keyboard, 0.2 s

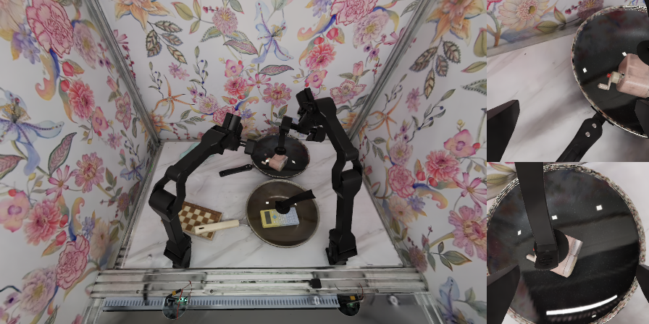R 239 630 674, -7 91 40, 95 18 -25, 85. L -20 648 641, 30 72 63, 93 -6 -37, 86. Camera 880, 0 77 64, 100 1 0

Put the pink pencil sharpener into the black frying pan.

-
